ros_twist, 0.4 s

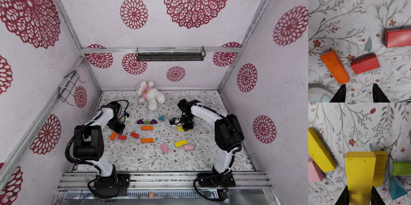R 310 -165 76, -4 -3 -100, 100 -5 -4, 29. L 288 302 80, -2 -1 -100, -55 -84 2, 41. Camera -128 52 887, 64 0 -77, -1 -100 -1

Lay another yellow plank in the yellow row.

right_twist: {linear: {x: -0.032, y: -0.044, z: -0.013}, angular: {x: 0.00, y: 0.02, z: 0.03}}
right_gripper: {position: 0.023}
left_twist: {linear: {x: 0.017, y: 0.082, z: -0.007}, angular: {x: 0.00, y: 0.01, z: 0.43}}
left_gripper: {position: 0.042}
